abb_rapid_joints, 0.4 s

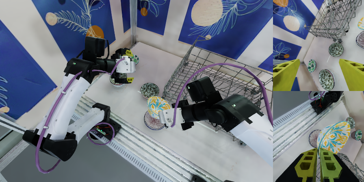R joints 60 80 75 -57 -19 -77, 124 10 218, -6 55 -83, 63 67 39, 4. L joints 14 37 54 -52 36 71, 217 256 296, 78 -41 -46, -62 -43 -66, 93. Camera -129 6 708, 49 31 -82, 54 -84 0
T_ROB_R: MoveAbsJ [59.6,80.1,75.2,-57.2,-19.3,-77.2], vmax, fine, tool0;
T_ROB_R: g_MoveTo 3.9;
T_ROB_L: MoveAbsJ [14.1,36.7,53.9,-51.7,36.4,71.0], vmax, fine, tool0;
T_ROB_L: g_MoveTo 92.8;

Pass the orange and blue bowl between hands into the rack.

T_ROB_R: MoveAbsJ [45.3,72.8,74.3,-69.0,-40.9,-100.4], vmax, fine, tool0;
T_ROB_R: g_MoveTo 0.0;
T_ROB_L: MoveAbsJ [15.9,34.0,52.0,-58.9,51.5,84.8], vmax, fine, tool0;
